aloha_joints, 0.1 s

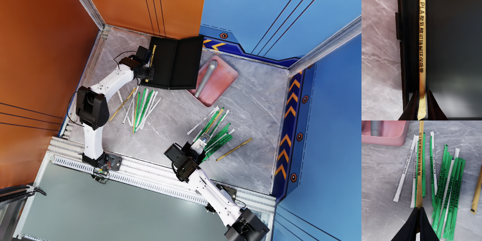R joints 61 80 45 -49 39 81, 205 -153 95, 60 -23 -76, -37 -93 -1, 6. L joints -12 135 107 -43 -5 -16, 520 212 24, 33 3 -94, 8 -100 0, 15. Camera 164 -76 900, 16 4 -99, 25 -97 0
[-0.203, 2.355, 1.861, -0.755, -0.087, -0.276, 0.16, 1.073, 1.400, 0.787, -0.850, 0.680, 1.410, 0.06]

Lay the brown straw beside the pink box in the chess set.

[-0.206, 2.328, 1.867, -0.799, -0.089, -0.286, 0.24, 1.053, 1.390, 0.810, -0.817, 0.648, 1.295, 0.05]
